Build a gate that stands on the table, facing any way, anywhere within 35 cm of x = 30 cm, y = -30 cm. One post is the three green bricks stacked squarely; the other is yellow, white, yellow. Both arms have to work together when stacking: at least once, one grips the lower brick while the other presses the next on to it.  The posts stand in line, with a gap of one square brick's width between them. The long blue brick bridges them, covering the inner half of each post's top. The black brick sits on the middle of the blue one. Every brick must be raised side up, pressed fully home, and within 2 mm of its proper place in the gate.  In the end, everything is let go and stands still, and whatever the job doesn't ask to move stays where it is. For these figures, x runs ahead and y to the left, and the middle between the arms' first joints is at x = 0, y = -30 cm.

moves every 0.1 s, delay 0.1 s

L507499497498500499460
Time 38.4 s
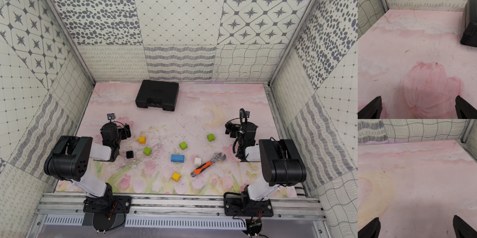C555 R573707391511542590599502487093 L412711391479546586598506520093

L514497494496501499460
L526494489493501498471
L534489486491500497492
L526489489492498497500
L524492487490497498500
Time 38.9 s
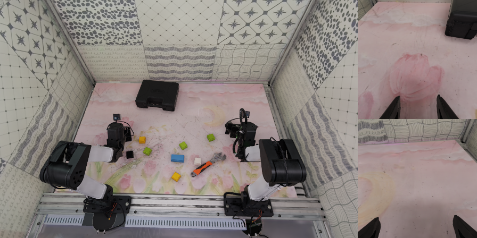C555 R573707391511542590599502487093 L424709387486553584599505513046

L525498483488496498500
L532497480486497498500
L521495485490496499500
L519494485490495499500
L521496482489495499500
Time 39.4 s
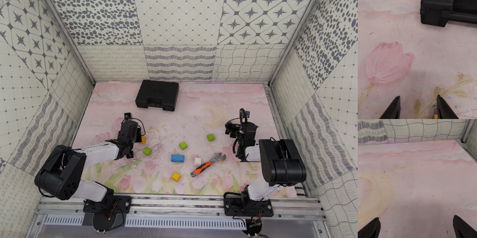C555 R573707391511542590599502487093 L435709382488565575599505511046

L531493481488497499500
L521493486492497499500
L519497484490496500500
L521502481488496501500
L531499480486497501500
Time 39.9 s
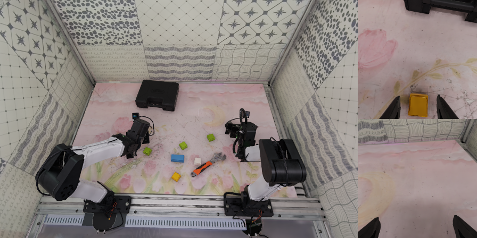C555 R573707391511542590599502487093 L448708376492574566600503509046

L522497485490497500500
L519498484490496501500
L521501481488497501500
L532500479486498500500
L524499484489498500500
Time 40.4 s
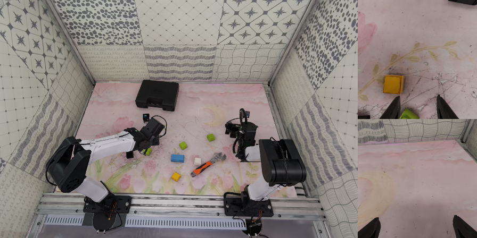C555 R573707391511542590599502487093 L462707370494582556600503507046

L522499482489498500500
L523501480487498501500
L532500478486499501500
L525500482489500500500
L522501481488499501500
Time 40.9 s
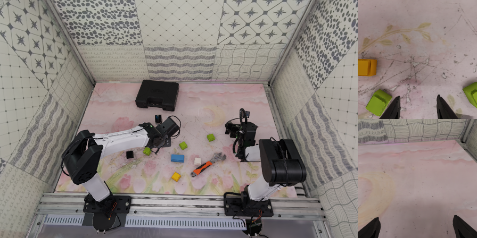C555 R573707391511542590599502487093 L476706364497589545600501505046

L523501479487499501500
L533500479486499501500
L524500481489500501500
L522501480488500502500
L523502479487499503500
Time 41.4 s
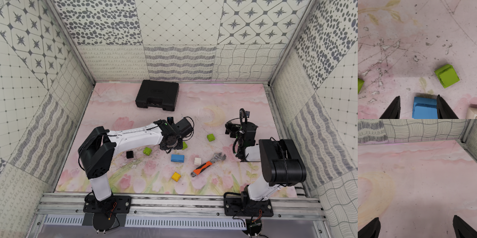C555 R573707391511542590599502487093 L488707359499594534600500504046

L532502478485500502500
L523502480488500502500
L520503478487500503500
L521503477486500504500
L530503477486501503500
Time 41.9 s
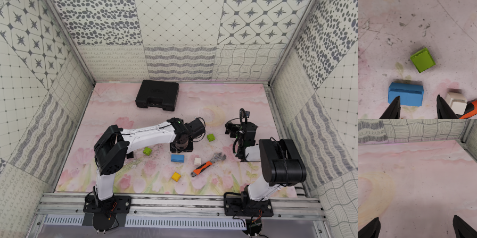C555 R573707391511542590599502487093 L501707354500598521600499503046

L520503480489501503500
L513504479489500504500
L509504482489499505500
L513504484490499504500
L509505485491500504500
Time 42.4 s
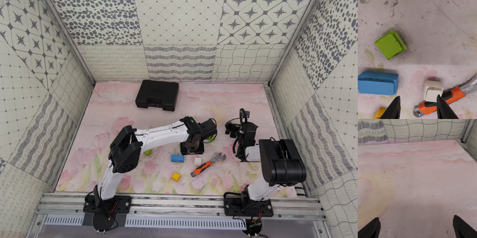C555 R573707391511542590599502487093 L513708349503599510600497501046

L504505485492500505500
L502504487493500505500
L503504489494500504500
L502505489494500504500
L500505490495500504500
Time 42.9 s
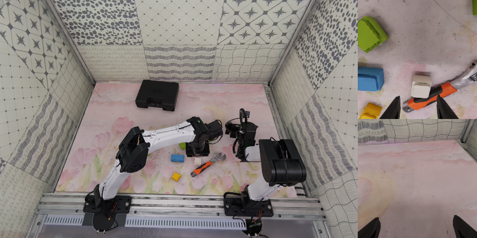C555 R573707391511542590599502487093 L517710346503600504600497500046

L498506492496500504500
L497507492496500504500
L497509493496500504500
L497508494497500504500
L497506495498500504500
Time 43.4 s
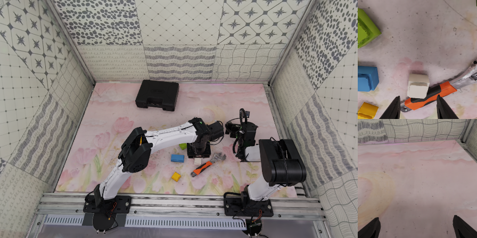C555 R573707391511542590599502487093 L518712344502600500600498500046

L497503496498500504500
L497502496498500503500
L497502496498500503500
L495502495498500504500
L496502496499500504500
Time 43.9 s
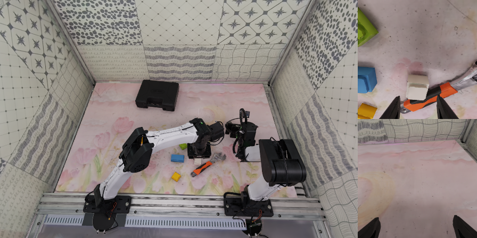C555 R573707391511542590599502487093 L518713344501600500600499500046

L496501497
L497500498
L498499500
hold
hold
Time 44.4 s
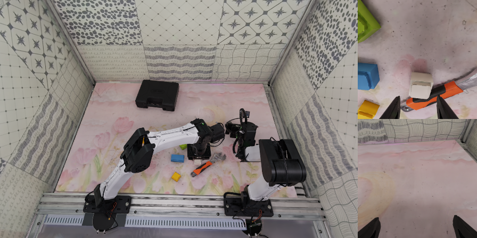C555 R573707391511542590599502487093 L517713343499600498600501500046

hold
hold
hold
L500507501500504500495
L501512501500507500495
L501513501500508499500
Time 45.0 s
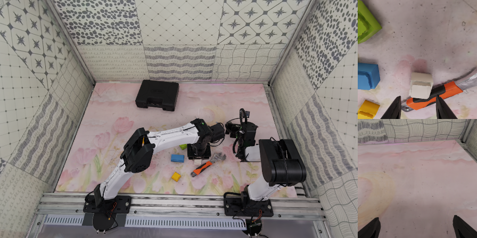C555 R573707391511542590599502487093 L517713343499600499600501499042

L500516501500506500500
L499516500500504500500
L500515501500503500500
L499515501
L499515501
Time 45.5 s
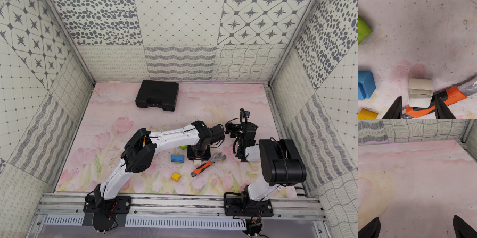C555 R573707391511542590599502487093 L517717343499600499600501495042

L499513500
L499512500
L499512500
L498510500
L498509500
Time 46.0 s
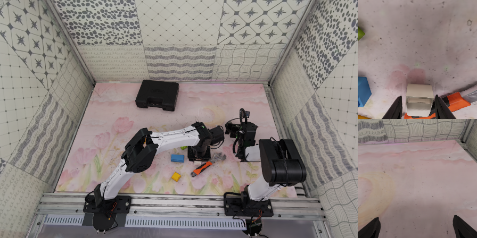C555 R573707391511542590599502487093 L518719343499600499600501495042

L498507500
L498507500
L497507500
L498506500
L499504501
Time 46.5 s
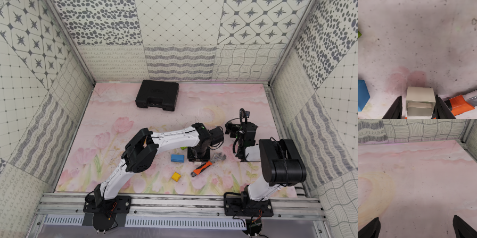C555 R573707391511542590599502487093 L517721343498600499600501494042

hold
hold
hold
hold
hold
L499500499500500500460
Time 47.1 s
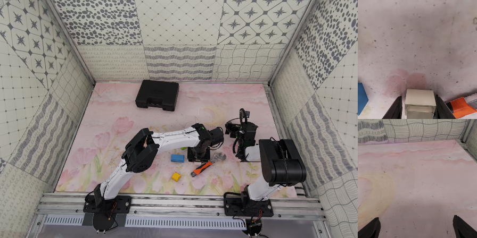C555 R573707391511542590599502487093 L517721343499600499600501493042

L499500499500500500460
L499500499500500500470
L499500500500500500470
L499500500500500500470
L499492500
L499485499
L495471496500505500490
L491457494500511500490
L482451488500516499490
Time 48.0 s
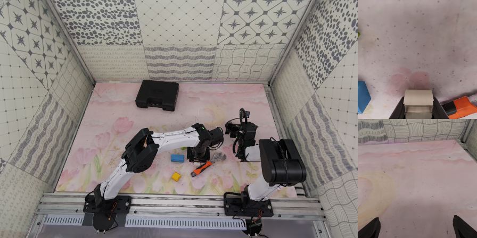C555 R573707391511542590599502487093 L515721342495600497599504490031

L476446484501519496490
L475450482502518495490
L472461478501519496490
L471473476501521497490
L474482479501519498490
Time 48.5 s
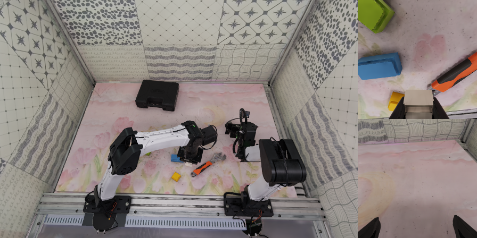C555 R573707391511542590599502487093 L503709335495600497595504469031

L479484482502518496490
L485485486503516494490
L490486489502513493490
L494490492502511493490
L498493494502510493490
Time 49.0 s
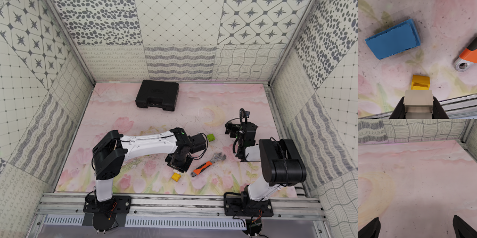C555 R573707391511542590599502487093 L493709329494600497588504452031

L500493495502508494490
L503494496502506494490
L507493497503503493490
L507492497502502493490
L507492497502501494490
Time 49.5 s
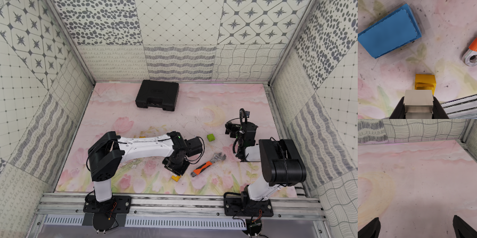C555 R573707391511542590599502487093 L490712327493600497585504447031

L507492498502501494490
L506491498502501494490
L506491498502500494490
L506490498502500494490
L507490498502500494490
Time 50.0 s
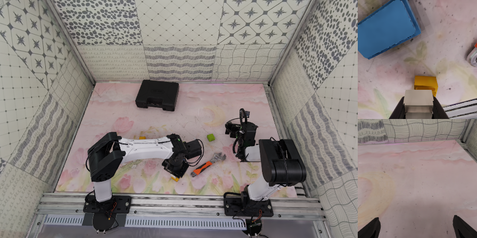C555 R573707391511542590599502487093 L490714326494600497584504446031

L506490498502500494490
L507488499502500494490
L507488499502500494490
L507488499502500495490
L507488499502500495490
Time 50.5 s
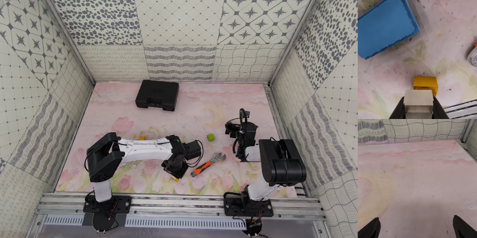C555 R573707391511542590599502487093 L490715326495600498584503446031

L506488499501500495490
L506489500501499496490
L504492500501499497490
L503496500
L503497500
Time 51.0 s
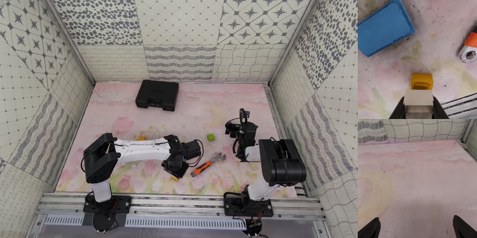C555 R573707391511542590599502487093 L491712325498600499584501446031

L502498500
L502498500
L502498500
L502498500
L502498501
L501498501
L501499500
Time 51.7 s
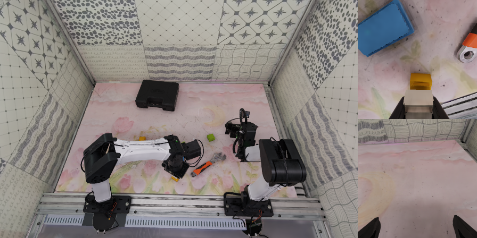C555 R573707391511542590599502487093 L492712325499600499584501446031

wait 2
L500501499
L500502499499501500490
L500503498
L500504498500502500490
L500506498
L500507498
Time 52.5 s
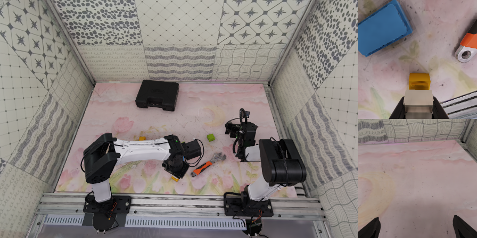C555 R573707391511542590599502487093 L492712325499600499584500446031

L499508499
L497509499
L496509499
L495509498
L495509498
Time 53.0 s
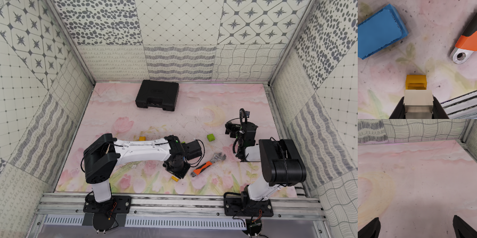C555 R573707391511542590599502487093 L493712325501600500584499446031

L494509498499502503490
L495507499
L497505499
L498505500
L498504500
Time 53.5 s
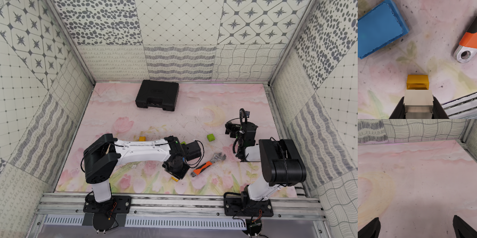C555 R573707391511542590599502487093 L492713325500600499583500445031

L499503500
L499503500
L499503500
L499503500
hold
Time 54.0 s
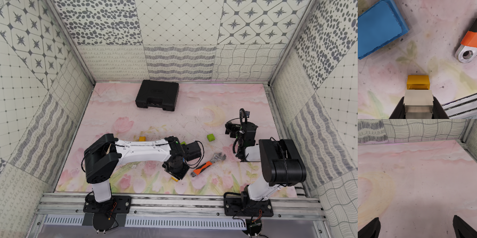C555 R573707391511542590599502487093 L492714325499600499583500444031

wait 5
L500501500
L499502500
hold
hold
hold
hold
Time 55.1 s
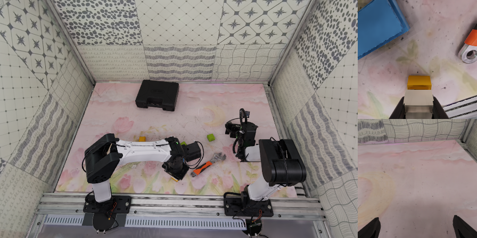C555 R573707391511542590599502487093 L492715324499600499583500444031

hold
L501500501
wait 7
L500500500
L500501500
hold
L500502500
L499503500
L499503500
L498504499
L498506499
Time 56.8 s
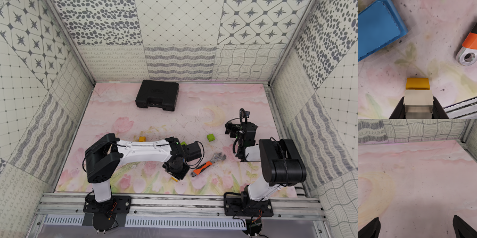C555 R573707391511542590599502487093 L492715325499600499583500444031

L497508499
L496511499
L496514498499500502490
L496515498
L496518498499500503490
L496521498498500504490
L496522498498500504490
L496522498498500504490
L496522497498500504490
L496522497498500504490
L496522497498500504490
L496522498498500504490
L496522498498500504490
L496522498498500504490
L496522497498500504490
L496515498499500502490
L496507498500500501490
L496500498
L496493498
L497489502
L499485507
L500486506
L500490504
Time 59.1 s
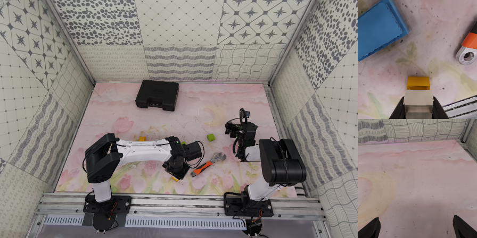C555 R573707391511542590599502487093 L493713326500600499583500445031

L497496499
L497498497
L497500496
L496501496
L496502496
L496503496
L498501497
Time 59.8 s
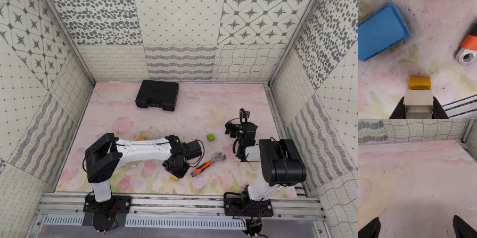C555 R573707391511542590599502487093 L492714326498600499583501445031

L499500497
L499499497
L499499497
L499499497
L499498498
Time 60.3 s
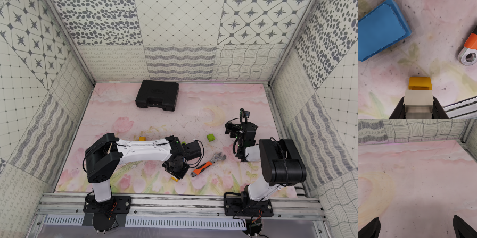C555 R573707391511542590599502487093 L492714325498600499583501444031

L500497499
L500497500
L501496500
L500497500
L501497500
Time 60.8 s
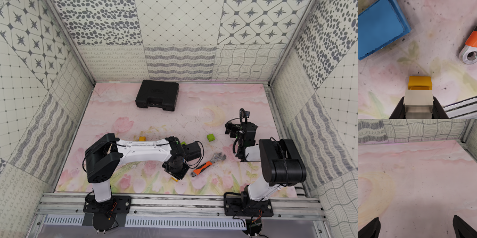C555 R573707391511542590599502487093 L491714325498600499583501444031

L500497500
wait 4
L500501500
L501501499
L501502499
L501502499
L501502500
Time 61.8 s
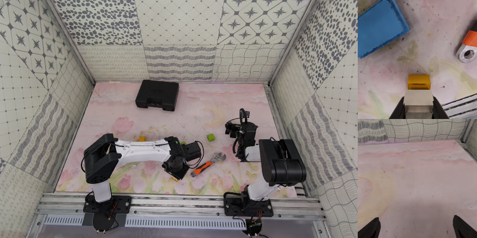C555 R573707391511542590599502487093 L492714324499600499583501444031

L501502500
L501502500
L501502500
L500502500
L500502500
L500502500
L500502500
L499502500
L499502500
L499502500
L499502500
L499502500
L499502500
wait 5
L500501500
L500501500
hold
hold
hold
hold
L500501500500501500490
L499502500
L499502500
